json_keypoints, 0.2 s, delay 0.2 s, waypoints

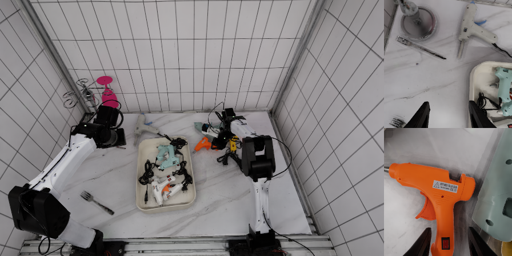R 486 -186 25, 18 38 -91, 90 -43 0, 47. L 382 260 210, 52 12 -84, 20 -98 -2, 51. Camera -134 -61 891, 65 0 -76, -1 -100 -1
{"right": {"points": [464.2, -231.8, 134.2, 455.4, -171.6, 25.5, 516.1, -200.3, 25.4]}, "left": {"points": [319.3, 245.3, 311.2, 389.2, 225.4, 209.3, 375.4, 294.8, 210.9]}}

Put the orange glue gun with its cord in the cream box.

{"right": {"points": [461.4, -230.4, 123.3, 451.4, -170.6, 14.3, 512.1, -200.2, 13.5]}, "left": {"points": [317.5, 246.9, 313.7, 389.2, 222.9, 213.8, 377.0, 293.7, 213.9]}}
